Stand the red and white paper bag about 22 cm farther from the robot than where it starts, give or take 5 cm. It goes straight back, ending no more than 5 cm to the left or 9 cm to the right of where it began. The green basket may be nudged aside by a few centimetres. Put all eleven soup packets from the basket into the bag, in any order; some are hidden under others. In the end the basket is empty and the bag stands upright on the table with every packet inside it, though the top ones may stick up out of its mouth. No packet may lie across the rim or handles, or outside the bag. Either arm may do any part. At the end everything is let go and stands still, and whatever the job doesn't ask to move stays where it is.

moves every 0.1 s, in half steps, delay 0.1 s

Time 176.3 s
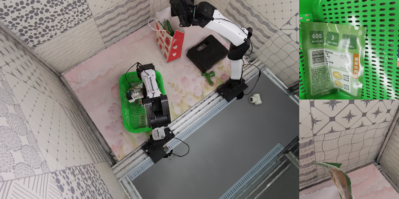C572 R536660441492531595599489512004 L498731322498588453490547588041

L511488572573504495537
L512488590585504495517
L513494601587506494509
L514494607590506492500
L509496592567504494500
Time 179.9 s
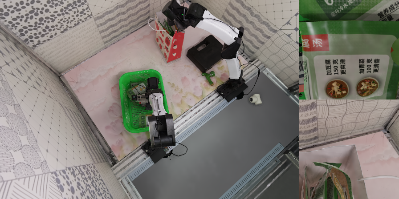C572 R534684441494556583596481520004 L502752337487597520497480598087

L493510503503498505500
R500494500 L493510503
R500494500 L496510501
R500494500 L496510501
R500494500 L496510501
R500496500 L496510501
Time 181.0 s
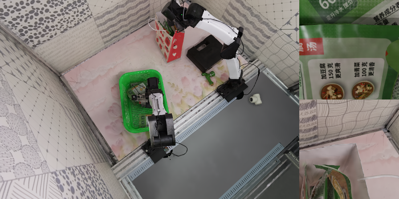C572 R534684441494556582596481520020 L502752337486597521497478598062

R506452450503498505500 L495504495500498502460
R518446434488486510500 L497490495498498502460
R526462424471472510500 L501482486494498499474
R540480425457462509500 L505460477488498498481
R548474420450454514500 L505434475488500498484
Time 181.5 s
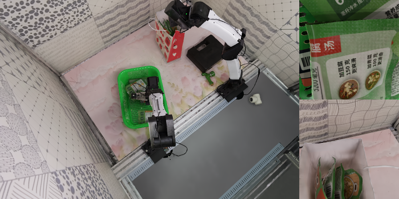C572 R535678433485561578595487527030 L501749340484595526497473596017

R546470420446450515500 L503412474488500499485
R538478418444446515500 L503402474490498500489
R520496437458458507500 L503398474490498498494
R506506450471470502500 L503396474492498498495
R499504465484480499500 L505426475494500501495
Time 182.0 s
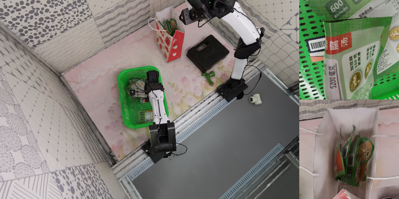C572 R542673422464577553587508548030 L500734340485596524496476597006

R501498476492486500500 L506458473494500501495
R501498484496490499500 L506482473492500500500
R501502488496492499500 L505488478494500499500
R502502490498494500500 L505486487
R500500500500500500500 L500500500
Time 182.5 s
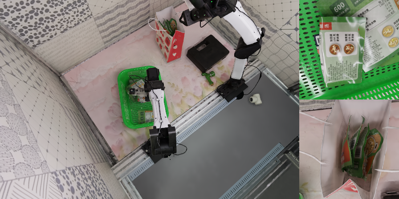C572 R542674419461579547584510553030 L501728338485597521496478597000

R500500500500500500500 L500500500
R500494502
R500494502
R502488500
R504482501503502505500
R504482501
R502488502
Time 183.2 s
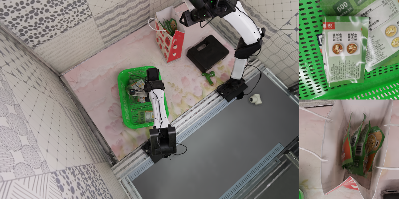C572 R542674419461580546584510554030 L501728338485597520496479598000

R502490502
R502490502
R502490502
R502490502
R502490502
R502490502
R502490502
R502490502
R502492502
R502494502
R500496502
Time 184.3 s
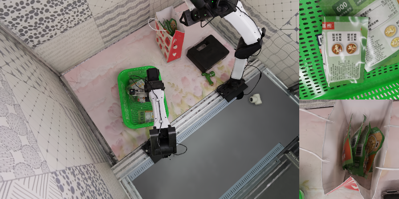C572 R542673419460579546583511554030 L501728338485597521496478598000

hold
hold
hold
hold
L503510505490502481540
L504520509481506463540
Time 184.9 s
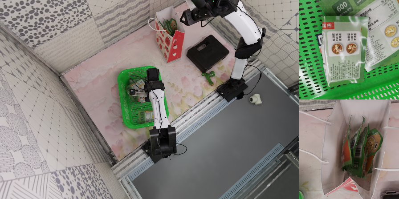C572 R543672419460579547584510554030 L501728338486597521496478598007

L507528516474508449540
L515530517472512441540
L528536512470516438540
L534542505471516437520
L538550496479514453500
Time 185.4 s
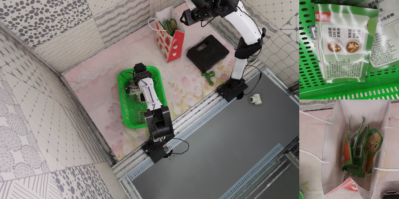C572 R543672419460579547584511554030 L499735342515599506492495600084

L539554492486510468500
L535544491494508482500
L526542495496504489500
L520536500497504493500
L518530502497504493500
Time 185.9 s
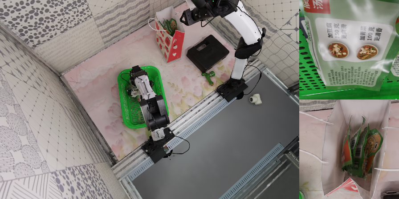C572 R543672419460579547584511553030 L502743342530596499495503600085

L516526501497504495500
L515526499497502495500
L515526495495502495500
L513526495495502495500
L513524497495502497500
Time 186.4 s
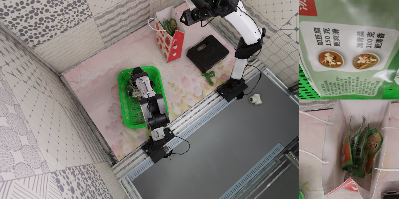C572 R542672419460579547584511554030 L503747342530595500496501600085

L515524495495502497500
L515524495495502497500
L513526495493500496500
L513526495493500496500
L513526495493500496500
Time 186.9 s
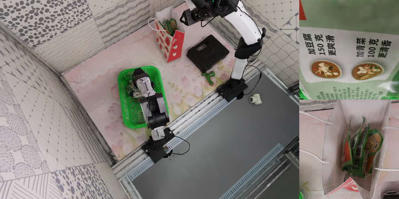C572 R542672419460579547584511554030 L504750342530595500497501600085

L514520493493500496500
L511516494495500497500
L509512494493500496500
L510512492493500496500
L510510492493500496500
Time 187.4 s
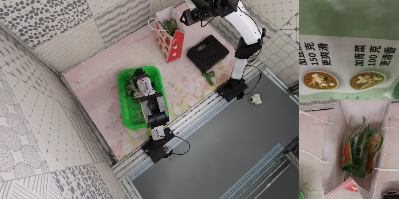C572 R542672419460579547584511554030 L505751342530595500497501600085

L508510491493500496500
L508510491493500496500
L504506493
L503502495
L501498496
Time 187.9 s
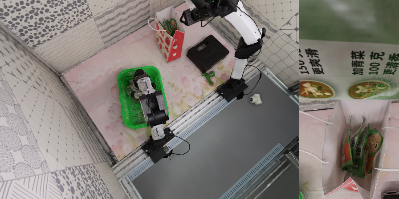C572 R542673419460579547584511554030 L506753342532595498498503600085

L501498496
hold
hold
hold
hold
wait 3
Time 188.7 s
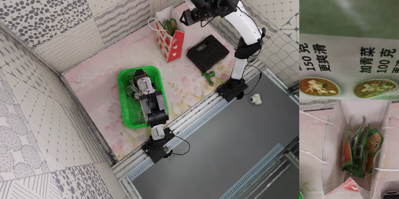C572 R542673419460579547584511554030 L506753341532595497497504600085

hold
hold
L497500503502500500495
L497498503502500500495
L497498503502500500491
L497498503502500500491
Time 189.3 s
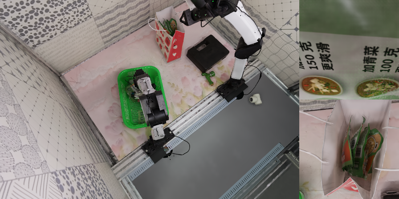C572 R542673419460579547584511554030 L506753341532595496498505600080

L499498504502500500491
L499498504502500500491
L497498503502500500491
L499498504502500500491
L500498502502500500491
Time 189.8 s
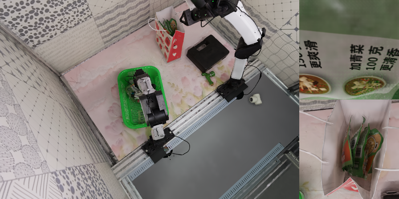C572 R542673419460579547584511554030 L506753341532595496497505600062

L500500502502500500491
L500500502502500500491
L500500502502500500491
L500500502502500500495
L498488502502500500495
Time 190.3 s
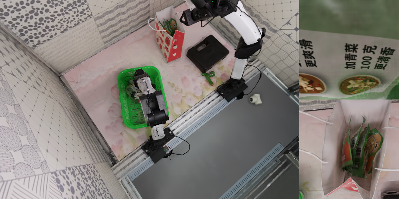C572 R542673419460579547584511554030 L506752341532595497497505600056

L498474502502500500495
L500446502502500500506
L500418500
L501398496
L502394488
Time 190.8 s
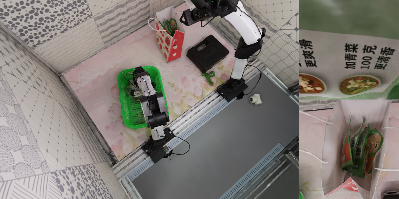C572 R542673419460579547584511554030 L506746343532595499497502600056

L506398481494500499500
L509402477490500498500
L509432475490500498500
L511460476490500498500
L512484474490500498500
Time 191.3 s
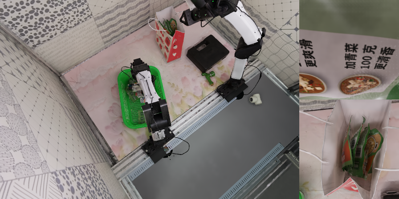C572 R542673419460579547584511554030 L505729344531595500497500600056

L510490482494500499500
L506490489
L506490491
L506492493
L503494497
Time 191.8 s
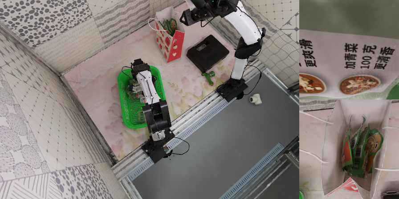C572 R542673419460579547584511554030 L506727342532595497498504600056

hold
hold
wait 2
R464492458499496514510 L494478546516484493500
R428482415498492528510 L487454591534468485500
R399476380496490540506 L479428628548458477500
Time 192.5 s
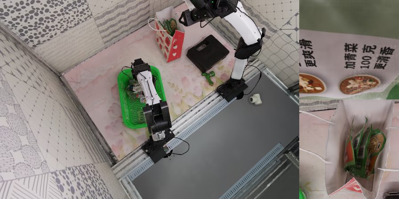C572 R539673416458578546583512555037 L506725343533595500495502600056

R396460374496492550500 L475416646555454471500
R402444385496498556500 L476406644556456467500
R404436392497502561500 L476402640555460463500
R400434393495502560500 L474390632555466461500
R398436393495502560500 L471378627555472461500
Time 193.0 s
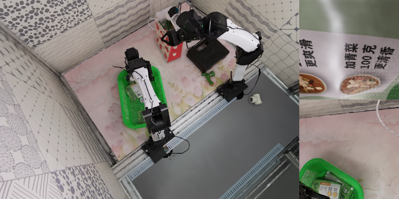C572 R516672387435566537570533564040 L502707364540583539467474591056

R428450436496504546500 L470366614557478461500
R456474478498508528500 L472356604558482459500
R481494510499510512500 L475350589558490459500
R492498519501510506500 L479342581557496461500
R496502518500508502500 L485386560545500473500
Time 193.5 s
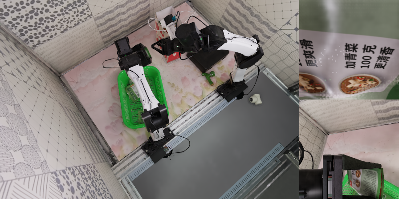C572 R505664374421551534559549564040 L496683380547557567447458573056

R497506516500506500500 L489432541530502482500
R499508514 L492472527519504490500
R500506510 L489486522513504495500
R501504504 L488490520513504497500
L486490519513502499500
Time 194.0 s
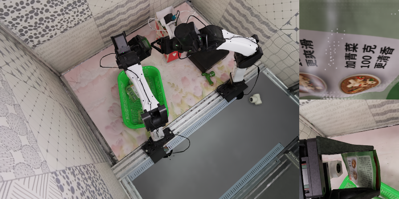C572 R504664376422550536561549562040 L496673383552544573442455568056

L488492518512502501500
L493492515510502502500
L496494509506502501500
L499498504
L498498502
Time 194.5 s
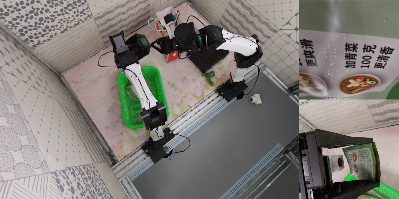C572 R504665376422550536561549562040 L494672386553540575442453566056

L498496500
L500496498
hold
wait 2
R501510515495492505500
R501522533490484508500
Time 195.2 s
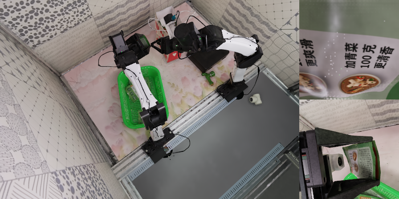C572 R504665376422551536561549562040 L494672386553540575442452566056

R503522544486476516500
R503494544484468525500
R498472530485462534500
R493466521484458536500
R483466503489466530500
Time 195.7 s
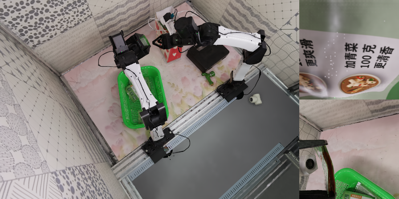C572 R506678389419553525556556561040 L494672386553540575442452566056

R476466487495472523500
R469466475500478518500
R464476476503482513500
R461488483502488509500
R455496489503490507500
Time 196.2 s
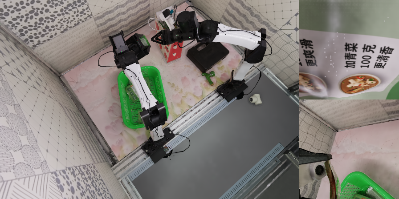C572 R503677391413547516546563562040 L494672386553540575442453566056

R455496489503490507500
R458490487502490509500
R462486488502490509500
R462484488504492509500
R462486488504492509500 L506496499
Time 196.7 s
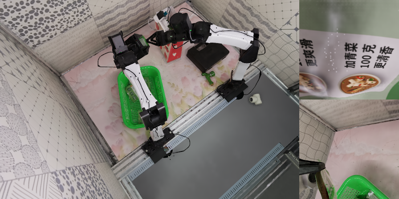C572 R497681392414548516546563562040 L493673386551541576441453565056

R462486488502492509500 L511494498
R468484485502492509500 L515492499502506498500
R473484484502492509500 L519492498503508497500
R477484483502492509500 L521492496503508497500
R477486483502492509500 L521494496503508497500
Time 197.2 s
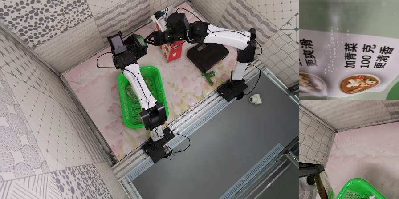C572 R495681393413547516546563562040 L491673386548542577440452564056

R477486483502492509500 L521494498503508497500
R477486483502492509500 L521494498503508497500
R479486485503492507500 L519494498503508497500
R479488483503492507500 L519496496501508496500
R481488484500492508500 L519498496501508494500
R481488482500492508500 L521498496499508494500
R481488482500492508500 L521498496499508494500
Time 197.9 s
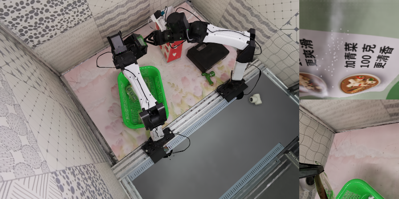C572 R494681393414548516546562563040 L491673386548542577440451563056

R481488482500492508500 L521498496501508494500
R481490484500492508500 L521498496499508494500
R481488482500492508500 L521498496499508494500
R481488482500492508500 L521498496501508494500
R481488482500492508500 L521498496499508494500
R481488484500492508500 L521498496499508494500
R496484481500492508505 L521498496499508494500
R512478480500492508505 L521498496501508494500
R525472479500492508500 L521498496501508494500
R536464475500490508500 L521498496501508494500
R537460471500490508500 L515498497501506496500
R531456468500490508500 L505502497
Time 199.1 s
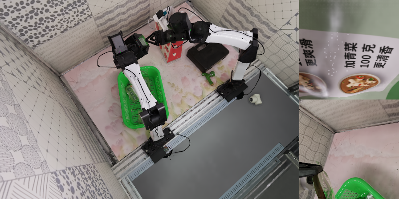C572 R497680393413547517546562563044 L493672386552540576442452565056

R521460470498490508500 L496506499
R514466472498490508500 L489510502495494503500
R512468474498492508500 L487512503495494503500
R512468474498492508500 L487512503495494503500
R512468474498492508500 L487512503495494503500
R512468474498492508500 L487512503495494503500
R512468474498492508500 L487512503495494503500
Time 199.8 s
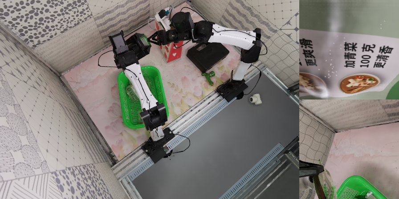C572 R499679392413547517546562563044 L495671385554538575443452566056

R509468475498492508500 L485510503497494503500
R505468478498492508500 L483510505497494503500
R502472482498492508500 L480512508497492505500
R499476484499494506500 L480514508497492503500
R500488498 L486510507
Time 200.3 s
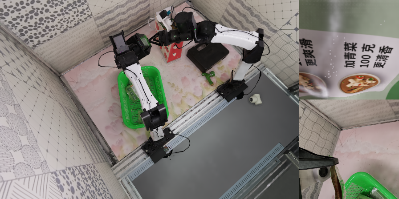C572 R500675387411544511540564565044 L495671385553540575442452566056

R501516533501510494500 L491504504
R500536541502514488500 L493502503
R500538537502512488500 L495500503
R499538526501510488500
R496536518500506490500
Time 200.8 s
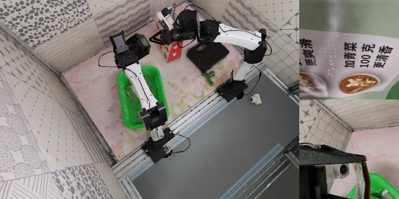C572 R500670386409540510536566566044 L494672386552541575442452566056

R496532509500504490500
R497522505499502494500
R500512502
hold
hold
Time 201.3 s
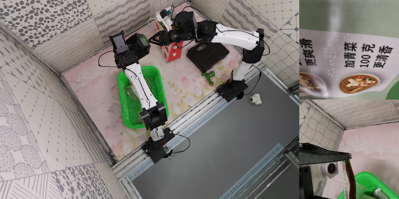C572 R500675388411544512540564565044 L494672386552540575442452566056

hold
R492504500
R483508503
R474512505
R468512506
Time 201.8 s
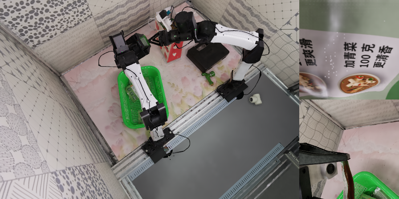C572 R499676388412545512541564565044 L494672386552540575442452566056

R466500505
R466488505502500509500
R466480505502500511500
R464484505502500509500
R473484502502500509500
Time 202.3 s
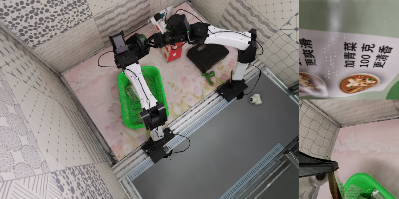C572 R494681389413547512543563565044 L494672386552540575442452566056

R482484500503500507500
R490482498501500506500
R492482498501498506500
R492482498501498506500
R492482498501498506500
R493484496501498506500
R495488497
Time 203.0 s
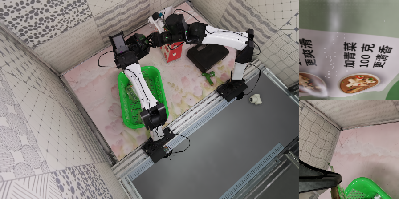C572 R492680390412546512542564565044 L494672386552540575442452566056

R497492497
R498496498
hold
hold
R500500500500500500460
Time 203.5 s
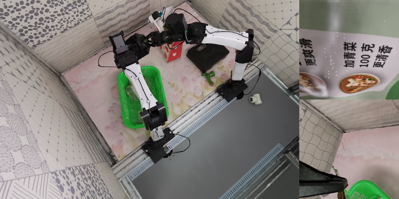C572 R491679390411544513541564565044 L494672386552540575442452566056

R500500500500500500460
R500502500500500500477
R502504502498502498491
R502504502498504498491
R502504502498504500492
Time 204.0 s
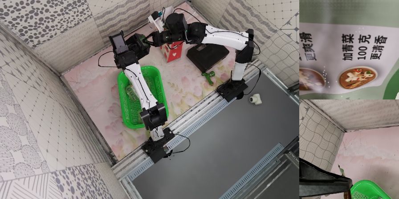C572 R491679389411543511539564567009 L494672386553540575442452566056

R502504502
R501504504
R501504504
R501504504
R501504504
R502502502
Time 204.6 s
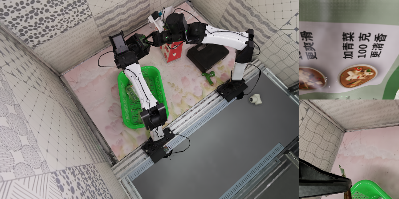C572 R491679389411543511540564566009 L494672386553540575442452566055

R502502502
R502502502
R502504502
L476488466499500504531
L454476435498500508531
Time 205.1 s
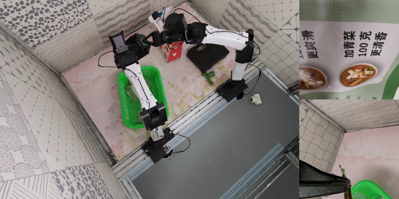C572 R491679390411544513541565564009 L494672386552540575442452566061

R540472513508508491492 L455516441493504531518
R579442523515516485492 L475562462489510553500
R616418539521526478492 L504610482480518567500
R643388551529532478492 L510634492474522576500
R654382565534538476492 L504640491470524582500
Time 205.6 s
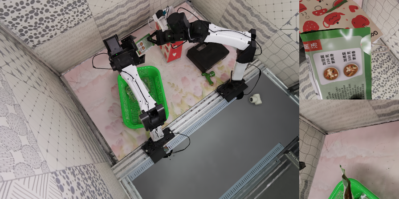C572 R499678395418552525555557561009 L488678380543554573455442568085

R656404576535542469492 L495636487470526584500
R648444595535548458492 L488632481468528583500
R640476603535552450492 L483628476466532583500
R621506614536554444492 L480618471464536582500
R601530620535554440492 L478612469463538580500
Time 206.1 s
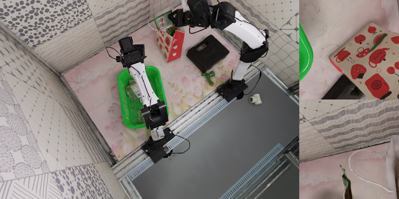C572 R524658412438552559578537550009 L491699379522579557496442582085

R573558628533554440492 L475604464461540580500
R556566630533554442492 L474598460459542577500
R539544588523536458492 L470586459457544577500
R525520546516518473492 L470576459458546575500
R518496512509504486492 L470568457454548574500
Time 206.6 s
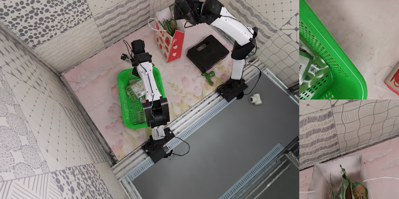C572 R536668436478552583597504523009 L490715374495592538539467586085

R513486499506500493492 L471562453452548574500
R511484496503498495492 L471552455450550571500
R509484496 L469544453448550571500
R508486493 L471536455449550569500
R507490495 L473530455446550570500
